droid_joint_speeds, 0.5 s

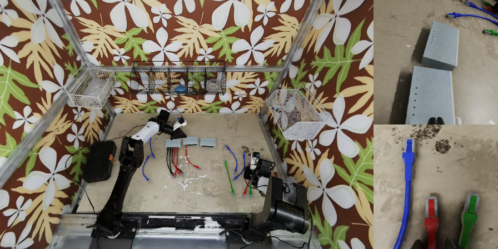R joints -19 87 23 13 -6 -9, 311 -385 16, 63 -9 -77, -13 -99 0, 25. L joints -17 154 134 -43 58 44, 508 0 67, -5 -87 -49, -96 -9 26, 0. Camera -97 -48 886, 65 4 -76, 4 -100 -2

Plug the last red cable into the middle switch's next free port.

[0.01, -0.01, -0.01, 0.00, 0.01, 0.00, 0.74, 0.00, -0.01, -0.02, 0.01, 0.01, 0.00, 1.00]
